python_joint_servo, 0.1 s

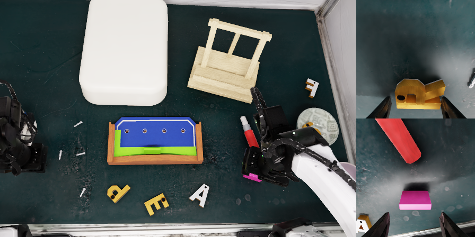R joints 14 72 41 -59 -1 32, 174 -262 61, 0 0 -100, -32 -95 0, 67. L joints 5 85 40 -45 0 5, 211 327 19, 0 0 -100, 0 -100 0, 67. Camera -5 5 860, 38 -7 -92, -3 -100 7
right.servo_j([0.240, 1.253, 0.707, -1.025, -0.009, 0.561])
right.gripper.move(0.067)
left.servo_j([0.094, 1.484, 0.692, -0.782, -0.002, 0.095])
left.gripper.move(0.067)

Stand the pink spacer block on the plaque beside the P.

left.servo_j([0.096, 1.441, 0.728, -0.860, 0.007, 0.106])
left.gripper.move(0.068)
